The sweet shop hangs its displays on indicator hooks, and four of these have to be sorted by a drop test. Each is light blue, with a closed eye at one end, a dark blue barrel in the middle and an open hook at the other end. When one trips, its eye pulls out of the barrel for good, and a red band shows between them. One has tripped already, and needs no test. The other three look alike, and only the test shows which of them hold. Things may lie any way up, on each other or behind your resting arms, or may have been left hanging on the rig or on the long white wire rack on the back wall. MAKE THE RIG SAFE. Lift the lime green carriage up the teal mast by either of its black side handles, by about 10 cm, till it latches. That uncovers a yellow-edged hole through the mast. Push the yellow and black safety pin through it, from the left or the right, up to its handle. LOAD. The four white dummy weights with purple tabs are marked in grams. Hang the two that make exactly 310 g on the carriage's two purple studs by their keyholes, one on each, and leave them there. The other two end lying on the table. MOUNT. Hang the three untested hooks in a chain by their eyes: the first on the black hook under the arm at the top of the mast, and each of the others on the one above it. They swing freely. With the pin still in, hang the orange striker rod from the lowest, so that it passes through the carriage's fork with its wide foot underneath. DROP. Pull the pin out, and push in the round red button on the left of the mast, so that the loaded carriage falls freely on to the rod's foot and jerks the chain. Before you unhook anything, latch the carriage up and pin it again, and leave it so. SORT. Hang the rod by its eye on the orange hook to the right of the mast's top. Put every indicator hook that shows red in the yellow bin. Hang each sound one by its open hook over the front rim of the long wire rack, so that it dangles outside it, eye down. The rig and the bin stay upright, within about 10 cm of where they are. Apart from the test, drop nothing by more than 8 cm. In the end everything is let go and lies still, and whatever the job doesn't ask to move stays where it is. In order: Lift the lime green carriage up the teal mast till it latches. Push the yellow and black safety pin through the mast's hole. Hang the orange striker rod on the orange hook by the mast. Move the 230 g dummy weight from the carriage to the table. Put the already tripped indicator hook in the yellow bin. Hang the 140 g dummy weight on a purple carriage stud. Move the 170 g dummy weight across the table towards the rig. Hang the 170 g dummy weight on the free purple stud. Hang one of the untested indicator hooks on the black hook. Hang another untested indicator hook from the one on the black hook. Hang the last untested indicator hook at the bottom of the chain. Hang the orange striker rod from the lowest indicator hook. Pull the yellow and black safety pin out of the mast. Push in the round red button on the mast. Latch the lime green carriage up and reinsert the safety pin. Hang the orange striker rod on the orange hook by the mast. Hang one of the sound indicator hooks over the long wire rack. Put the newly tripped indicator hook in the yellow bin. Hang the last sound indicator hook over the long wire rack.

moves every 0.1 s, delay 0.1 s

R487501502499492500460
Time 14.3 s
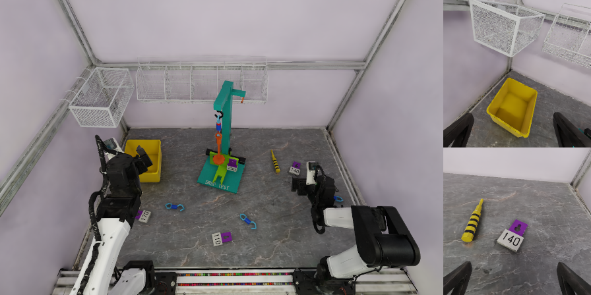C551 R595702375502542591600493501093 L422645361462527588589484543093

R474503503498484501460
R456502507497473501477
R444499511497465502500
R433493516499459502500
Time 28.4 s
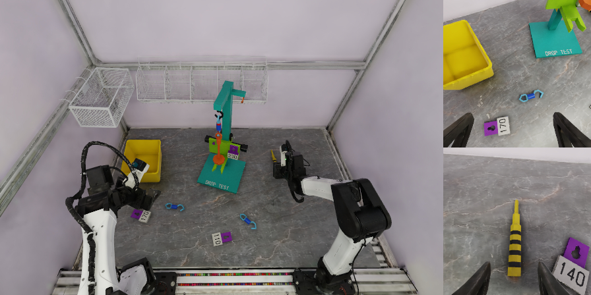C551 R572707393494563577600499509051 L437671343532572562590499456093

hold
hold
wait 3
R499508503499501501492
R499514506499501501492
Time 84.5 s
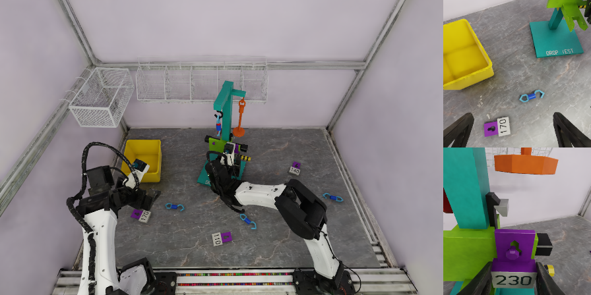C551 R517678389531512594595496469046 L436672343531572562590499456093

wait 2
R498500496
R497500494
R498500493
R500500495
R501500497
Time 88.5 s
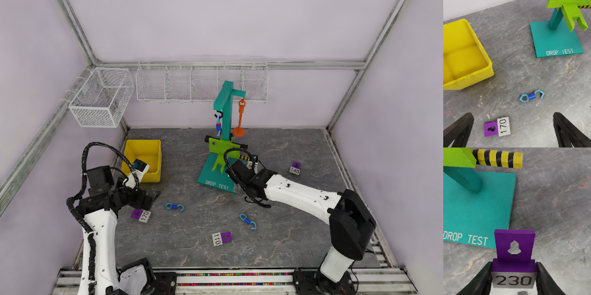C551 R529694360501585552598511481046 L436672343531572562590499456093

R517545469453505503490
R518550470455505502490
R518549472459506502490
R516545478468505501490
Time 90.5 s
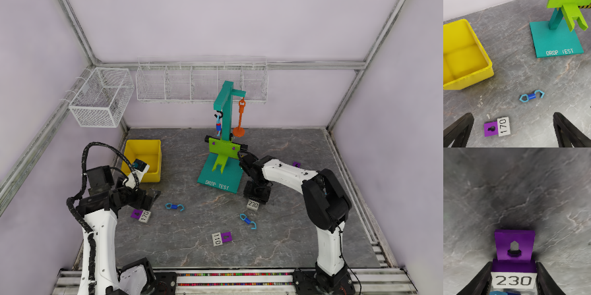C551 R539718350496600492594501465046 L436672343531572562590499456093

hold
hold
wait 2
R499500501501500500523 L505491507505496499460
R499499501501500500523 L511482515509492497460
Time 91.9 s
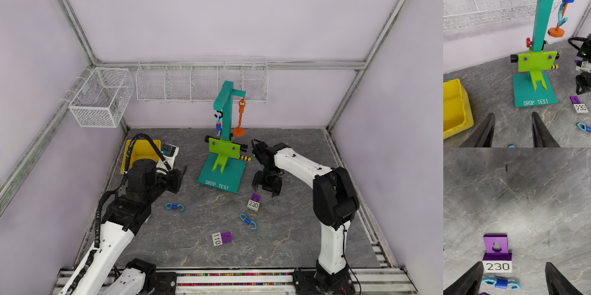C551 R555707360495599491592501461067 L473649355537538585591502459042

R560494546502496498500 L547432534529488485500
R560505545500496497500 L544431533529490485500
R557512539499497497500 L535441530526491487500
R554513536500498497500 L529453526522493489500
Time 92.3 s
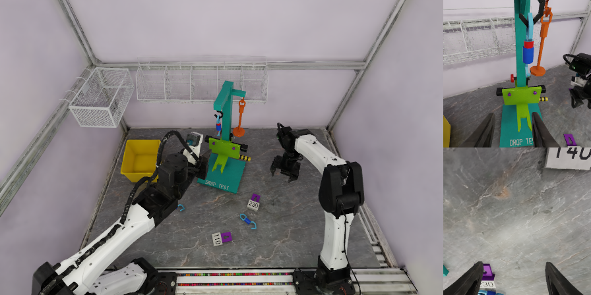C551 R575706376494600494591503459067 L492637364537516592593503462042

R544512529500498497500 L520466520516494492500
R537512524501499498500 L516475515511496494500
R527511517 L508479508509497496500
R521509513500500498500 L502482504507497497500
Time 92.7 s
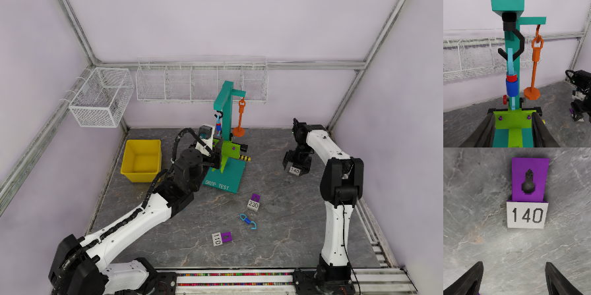C551 R588710385494600495590503457067 L498633370535506593593501465042

R512506509 L499485502506497498500
R506503506 L499487501505498498500
R502502502 L500489501504498499500
R502501502 L500490501503498499500
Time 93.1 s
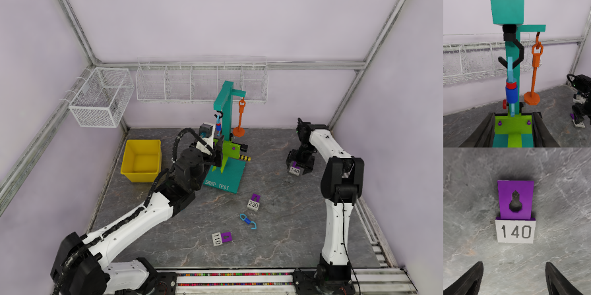C551 R591711386494600495590503457067 L498631370535504594594501465042

R502502502 L500492501503498499500
R502502502 L500495500
R501502502 L500498500
R501502502
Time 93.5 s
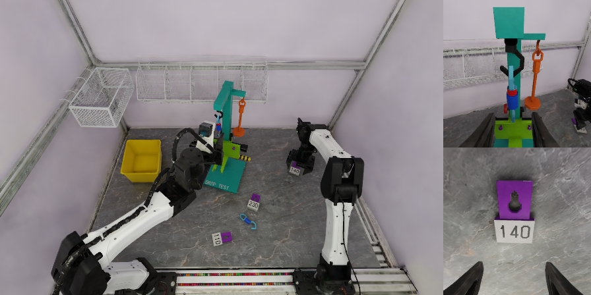C551 R591711386495600495590502457067 L498629370533500594594501467042

R500501502
L500502500
hold
hold
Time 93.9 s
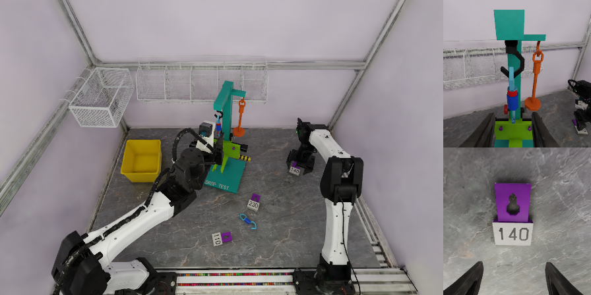C551 R591711387496600494590501457067 L498629371533500595595501467042

L501502507499501500500
L501502513499502500500
L500501513
L500499513
L502497510
L503496510
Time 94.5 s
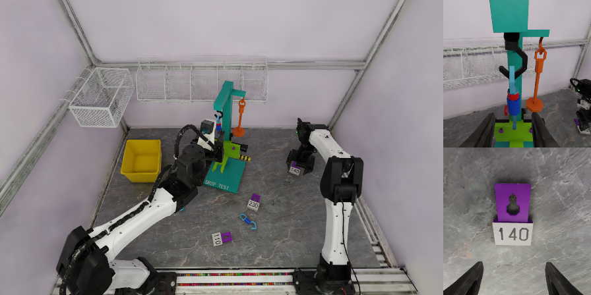C551 R591711387496600494590501457067 L499630374533501594594502467042

L503497510
L502497510
L501496510
L501496508
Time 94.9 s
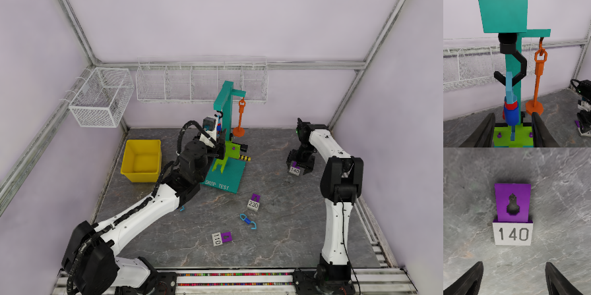C551 R591711387496600494590501457067 L500630377534502594594502466042

L500496506
L499496503
L498497502
L498497502
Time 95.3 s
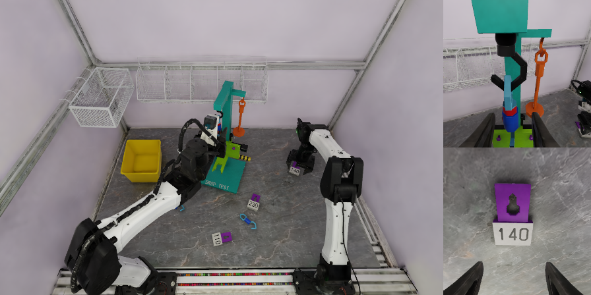C551 R591711387496600494590501457067 L501630378534502594594502466042

L498497502
L499497502
L500498501
hold
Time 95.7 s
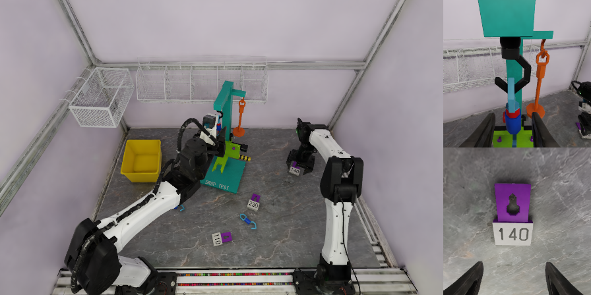C551 R591711387496600494590501457067 L500629379534501594594502466042

hold
hold
L500501500499500499466
L500501500499500500466
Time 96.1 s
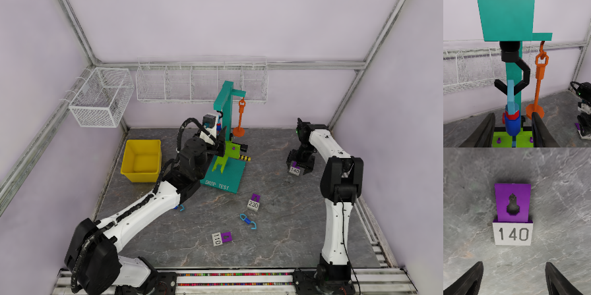C551 R591711387496600494590501457067 L500629379534501594594501466026

L500500500500500500482
L500500500500500500494
L500500500500500500494
L500500500500500500494
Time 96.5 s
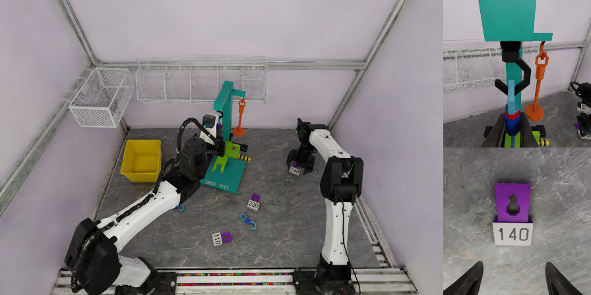C551 R591711387496600494590501457067 L500629379534501594594501466015

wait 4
L498500500503500510490
L496501501506500519490
L495500501506500521490
L495499501506500520490
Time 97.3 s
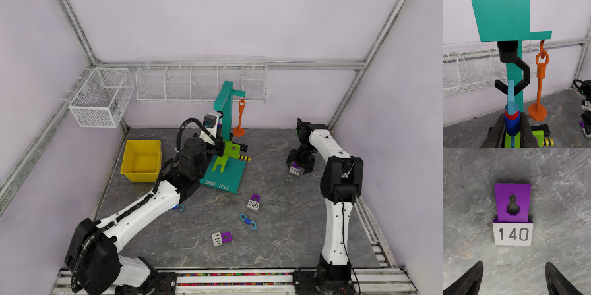C551 R591711387496600494590501457067 L499629379534501594593511466015

L496497500505500516490
L496496499504500513490
L497497498503500509490
L498497498502500507490
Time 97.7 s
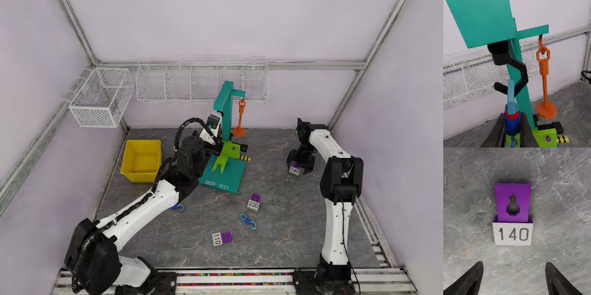C551 R591711387496600494590501457067 L498629380534501594592522467015

L498497497501500505490
L499497497501500504490
L499497497
L498497497
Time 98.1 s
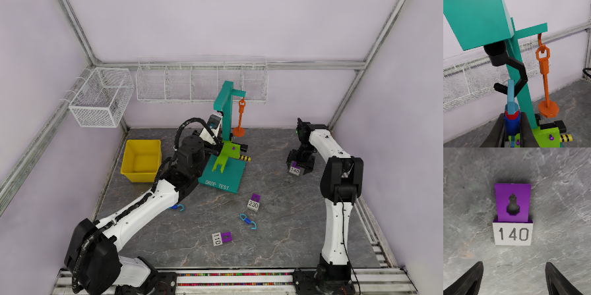C551 R591711387496600494590501457067 L498629380534502594591525467016

L498497497
L499497497
L499498498
L499497498
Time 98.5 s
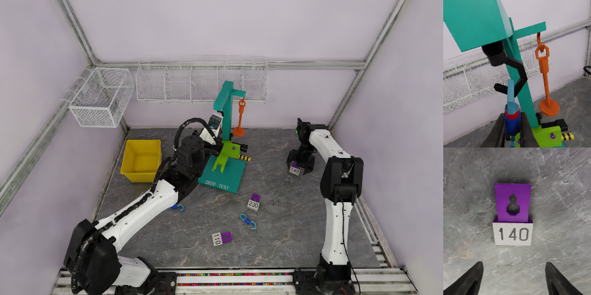C551 R591711387496600494590501457067 L498629380534502594590527467016

L500498499
L500498499
L500498500
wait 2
L501498501501501501490
L501497501501501503490
L500495501501501503490
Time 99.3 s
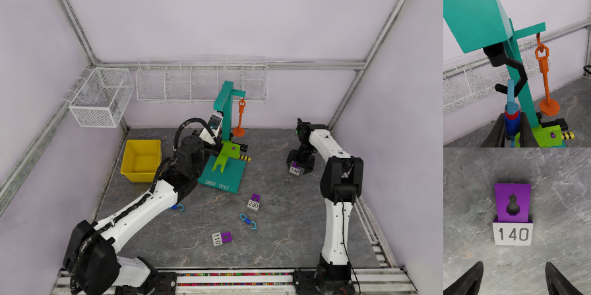C551 R591711387496600494590501457067 L498628380534502594590528467016

L497493502
L495495502
L494497502
L495498502
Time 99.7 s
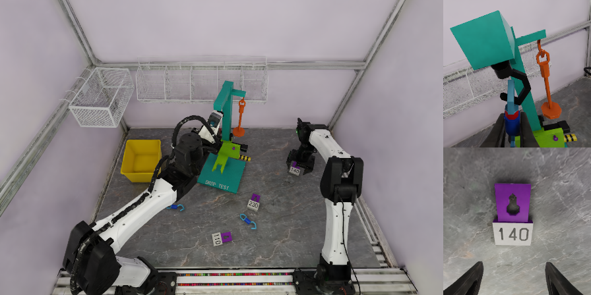C551 R591711387496600494590501457067 L497626380535501594590530467016

L496499502
L496499502499500500490
L496499501
L497499501
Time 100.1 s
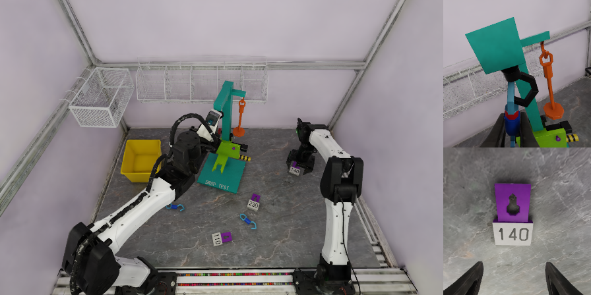C551 R591711387496600494590501457067 L496625381535501594589530467016

L498499500
hold
hold
hold
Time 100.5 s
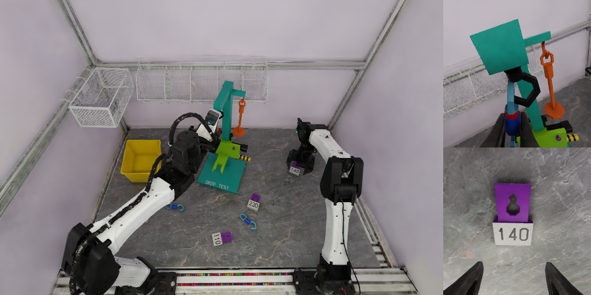C551 R591711387496600494590501457067 L496625380535502594589530467016

L497500501
L495499502500502500490
L484499505500501500490
L475499507500499500490
L481501504
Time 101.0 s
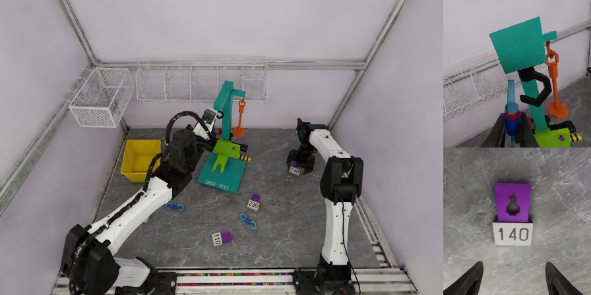C551 R591711387496600494590501457067 L491623382534501594590530468016

L492504501
L502509499
L504511500498502501490
L504512500498502501490
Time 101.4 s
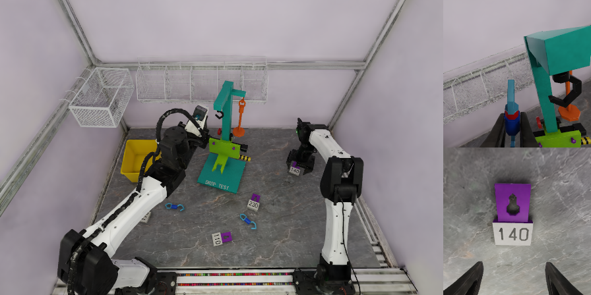C551 R591711387496600494590501457067 L488622383533499594590530469016

L503512501497501501490
L502511501
L501509501
L501508501
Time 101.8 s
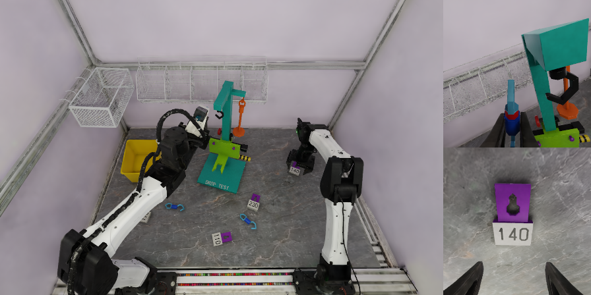C551 R591711387496600494590501457067 L488623383534500594590530468016

L501506501
L501503501
hold
hold
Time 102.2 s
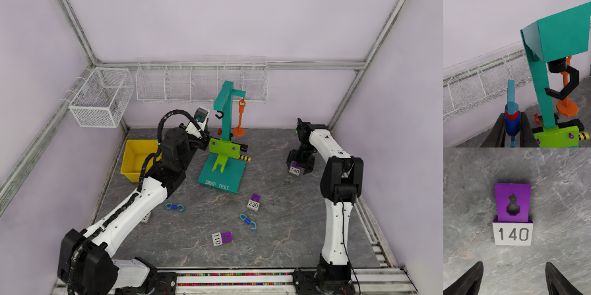C551 R591711387496600494590501457067 L488624383534502594590530467016

hold
L494509503498500498490
L487517505495499496490
L472533509490497494490
L459540512487494492490
L447548514484492492490
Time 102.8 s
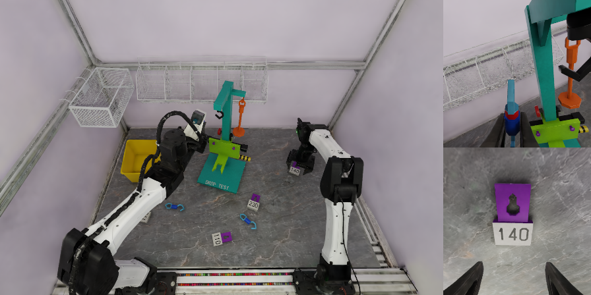C551 R591711387496600494590501457067 L483632384532508594591525467016

L443551513482491492490
L439551512481490493490
L439553512480490493490
L439556513479489494490
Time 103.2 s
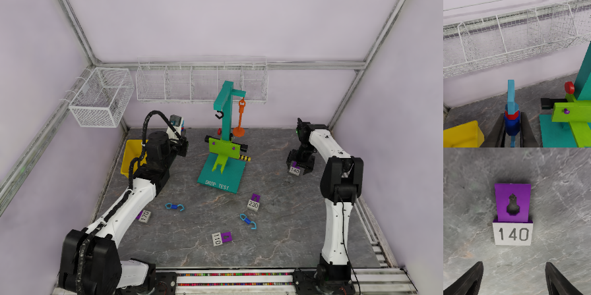C551 R591711387496600494590501457067 L463647389520523595596514476016

L439560514478489494490
L439561513478488495490
L439556513479487495490
L440551515481486496490
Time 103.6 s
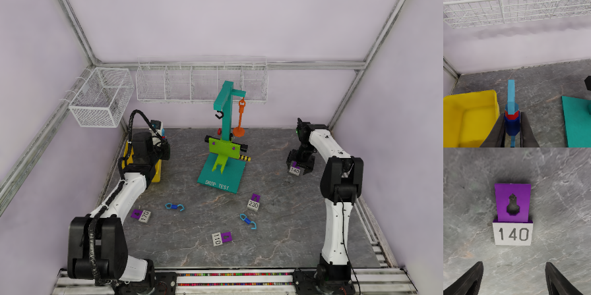C551 R591711387496600494590501457067 L441667393507545589599505489016

L440546518483485496490
L443548519485484497490
L444552519485483497490
L452551519489485498490
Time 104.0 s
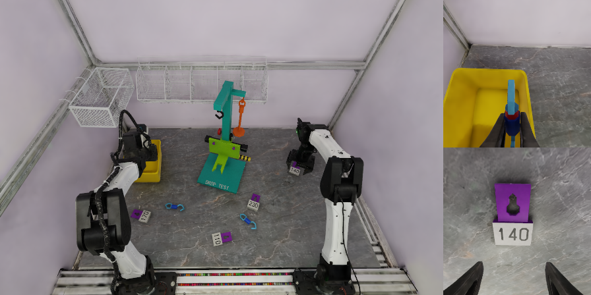C551 R591711387496600494590501457067 L423685399496562579600501505016

L457547520492486499490
L472540515497491500490
L483533513501495501490
L490524508502497501490
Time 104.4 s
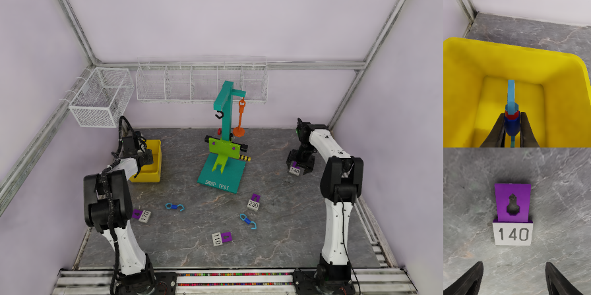C551 R591711387496600494590501457067 L413703403489572569599499516016

L493522503501498501490
L493516500
L494510500
L493504501
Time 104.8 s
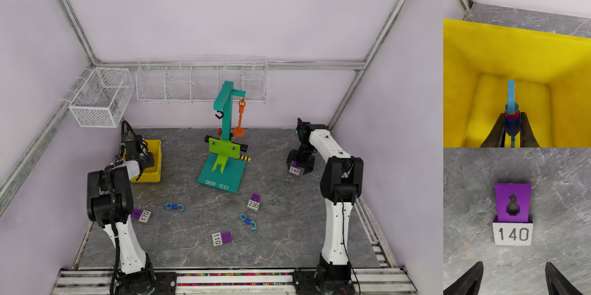C551 R591711387496600494590501457067 L413709403489572569599499516016

L493503502
L493503501
L493504500
L494504500
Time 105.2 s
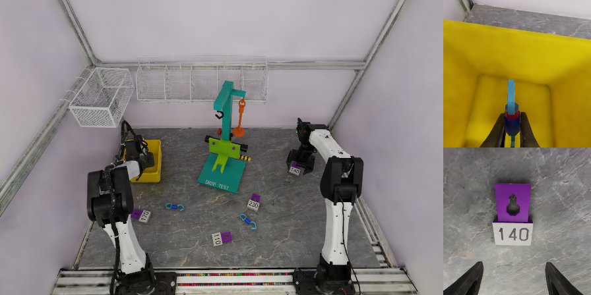C551 R591711387496600494590501457067 L412709404489571570599499517016

L496503500
L498502499
hold
hold
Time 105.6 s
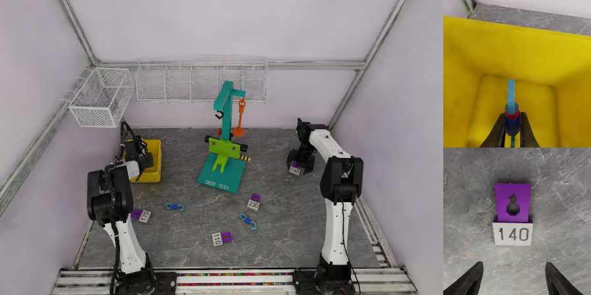C551 R591711387496600494590501457067 L411710404487571569598500518016

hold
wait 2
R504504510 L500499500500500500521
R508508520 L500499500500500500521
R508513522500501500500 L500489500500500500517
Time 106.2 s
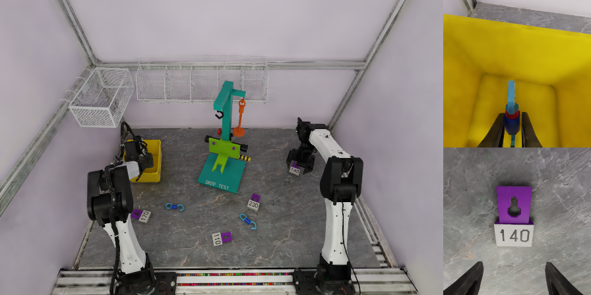C551 R591711391496600497590502457067 L411710404487571569598500518035

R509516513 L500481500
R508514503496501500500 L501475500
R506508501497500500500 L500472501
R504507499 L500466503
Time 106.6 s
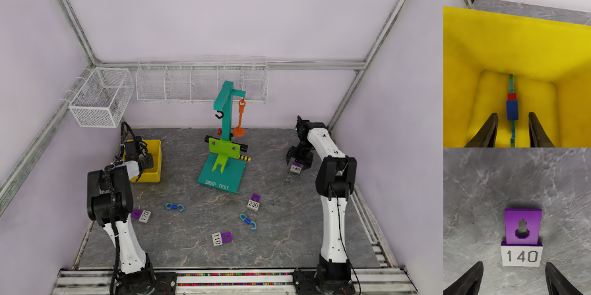C551 R593716395496600497590502456067 L411710403488573567598500518035

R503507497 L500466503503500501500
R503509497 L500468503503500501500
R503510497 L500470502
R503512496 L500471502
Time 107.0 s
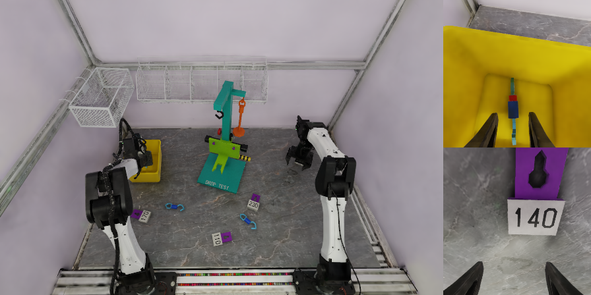C551 R593716395496600497590502456067 L411705403487572568598500518035

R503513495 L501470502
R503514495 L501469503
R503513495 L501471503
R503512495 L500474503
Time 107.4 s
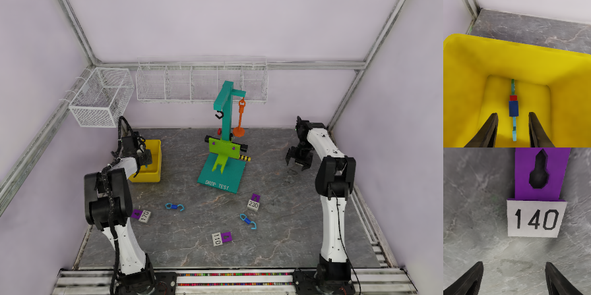C551 R593717396496600497590502456067 L411703403487572568598500518035

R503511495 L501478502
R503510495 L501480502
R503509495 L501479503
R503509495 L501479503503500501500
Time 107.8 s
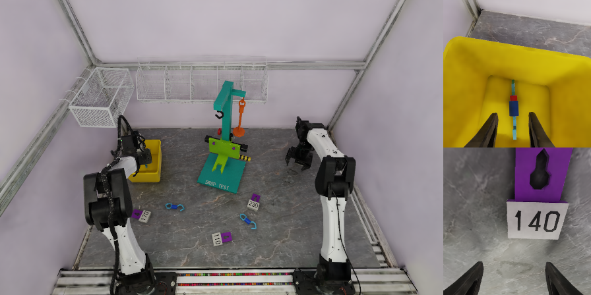C551 R593717396496600497590502456067 L411702403487573567598500518035

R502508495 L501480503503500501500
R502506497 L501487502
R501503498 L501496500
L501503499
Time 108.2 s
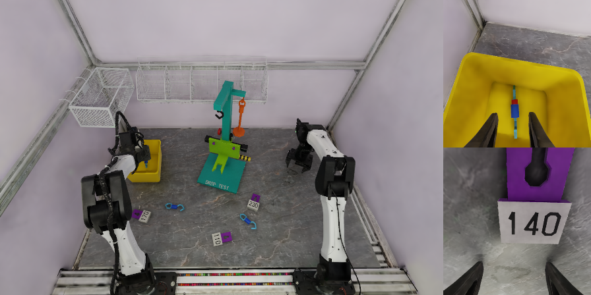C551 R594720394496600494590501456067 L411696404486570570598501518035

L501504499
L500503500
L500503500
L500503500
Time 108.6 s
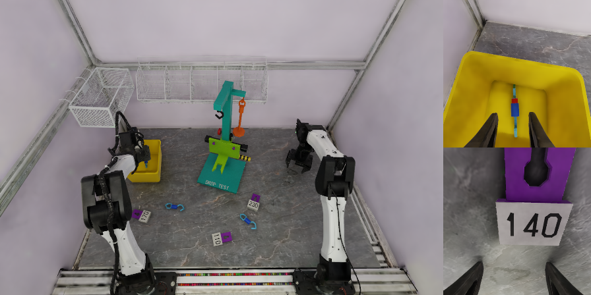C551 R594720394496600494590501457067 L411696403486571569598501519035

L500503500
L500503500
L500502501
L500502500
L500502500
R502491503502501499500 L500502500
R505484506503501498500 L500502501
R510483512506501497500 L500502500
R514482517509501496500 L500502500
R516484519510501495500 L500502500
R513484517509501495500 L500502500
R511484517509500495500 L500502500
